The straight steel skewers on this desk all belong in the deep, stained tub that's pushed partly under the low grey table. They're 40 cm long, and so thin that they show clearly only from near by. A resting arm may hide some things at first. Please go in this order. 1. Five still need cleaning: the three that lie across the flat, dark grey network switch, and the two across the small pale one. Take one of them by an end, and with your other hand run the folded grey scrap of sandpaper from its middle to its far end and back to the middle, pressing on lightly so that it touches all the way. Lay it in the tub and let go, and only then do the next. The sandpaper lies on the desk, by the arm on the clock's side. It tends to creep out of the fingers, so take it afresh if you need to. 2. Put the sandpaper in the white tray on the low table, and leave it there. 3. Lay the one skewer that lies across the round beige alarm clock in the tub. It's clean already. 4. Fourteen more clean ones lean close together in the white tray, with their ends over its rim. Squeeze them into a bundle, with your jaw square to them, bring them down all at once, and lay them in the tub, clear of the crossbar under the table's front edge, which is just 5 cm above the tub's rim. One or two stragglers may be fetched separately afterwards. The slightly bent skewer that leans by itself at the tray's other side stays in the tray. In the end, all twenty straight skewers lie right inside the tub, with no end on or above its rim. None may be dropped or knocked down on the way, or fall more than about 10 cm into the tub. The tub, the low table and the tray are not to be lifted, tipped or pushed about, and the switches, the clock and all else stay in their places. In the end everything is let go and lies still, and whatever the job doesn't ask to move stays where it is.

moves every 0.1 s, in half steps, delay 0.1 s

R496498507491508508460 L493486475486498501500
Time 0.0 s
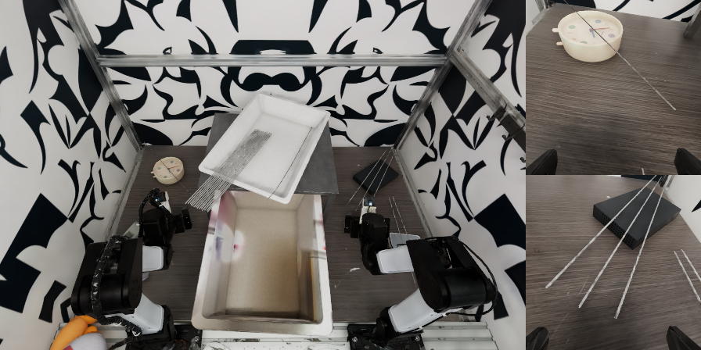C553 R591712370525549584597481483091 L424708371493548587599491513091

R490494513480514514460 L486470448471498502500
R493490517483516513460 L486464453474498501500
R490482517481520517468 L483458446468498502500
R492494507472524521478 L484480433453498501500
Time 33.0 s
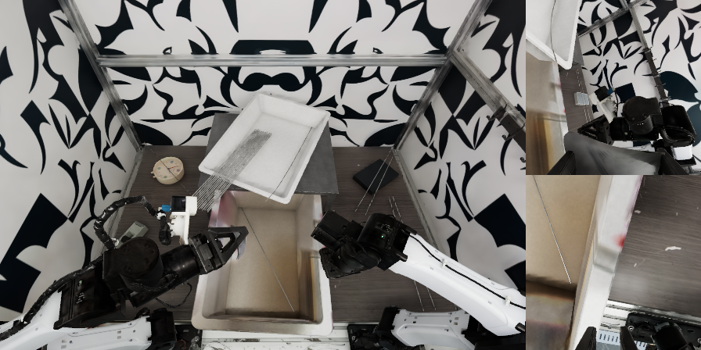C553 R547672312495598519598500521020 L489623308580518557537411475061

R584502535507524500500
R562498525507516500500
R556502528506514501500
R557506538504516500500
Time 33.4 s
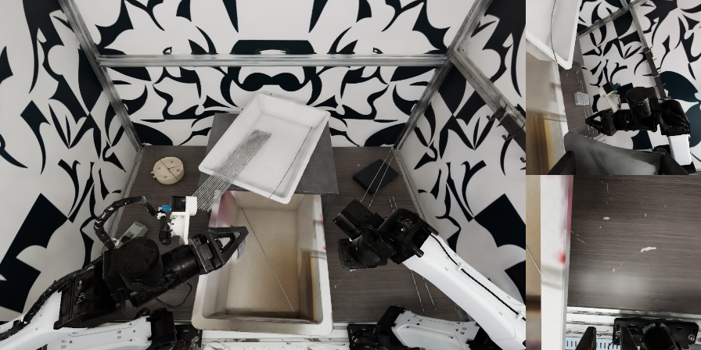C553 R559673317499598522600499508020 L489623308580518557538411475061

R570512550504524500500
R545506538505514503500
R535508543506512506500
R532512553506512506500
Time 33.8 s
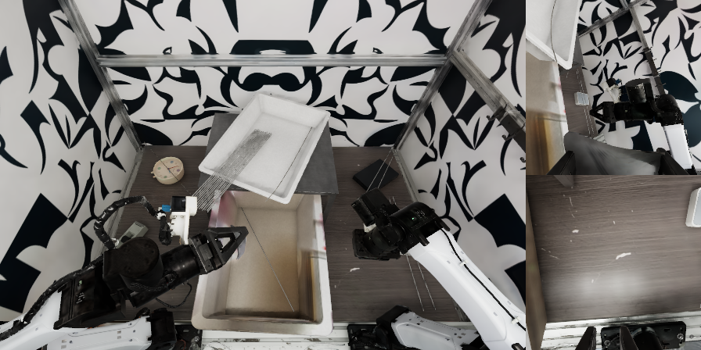C553 R569674323504598521600497494020 L489623308580518557538411475061

R543520569504520505500
R528516556504514505500
R523516560506512506500
R526516566506514506500
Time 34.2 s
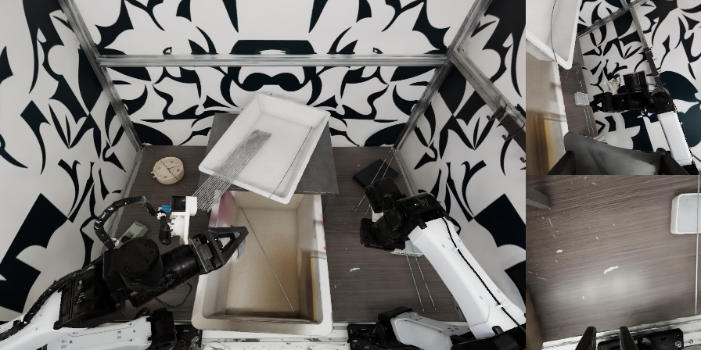C553 R577678331507598519598496483020 L489623308580518557538411475061

R536520577506520506500
R526512566506516506500
R521506572510514506500
R520504581513516505500
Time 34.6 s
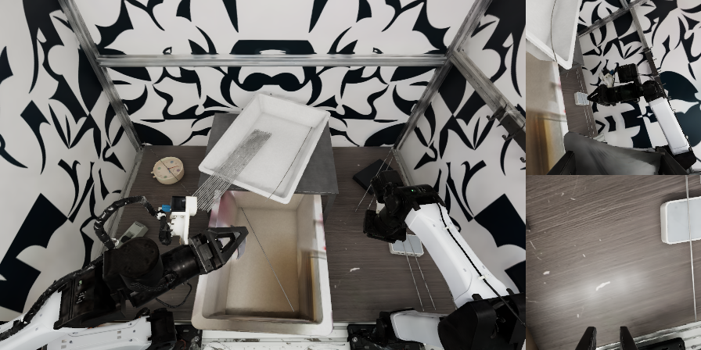C553 R583683339509599514596495473020 L489623308580518557538411475061

R529512593513522505500
R521508575513518505500
R513512577513518505500
R508514581513520505500
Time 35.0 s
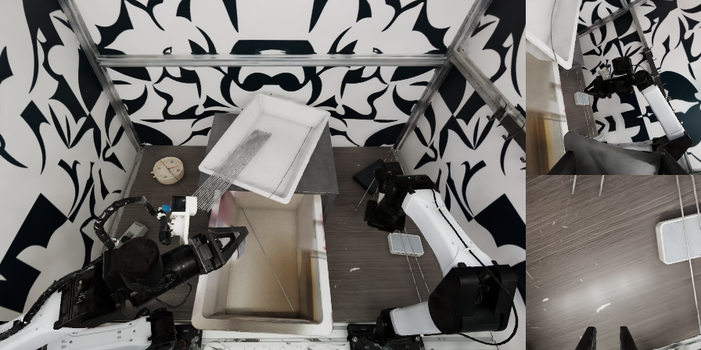C553 R587688348510599512594495465020 L489623308580518557538411475061

R511524597513524505500
R510518578511520504500
R504520576514520504500
R499520581514520504500
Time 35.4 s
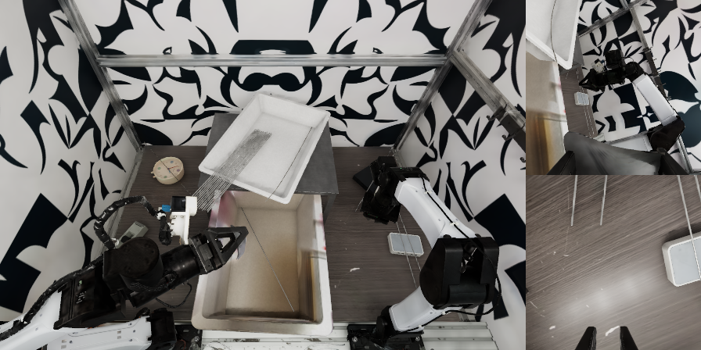C553 R589694358510599510591495458020 L489623308580518557538411475061

R497528589514522504500
R498524575512518503500
R497518565512516503500
R497508561513516501500
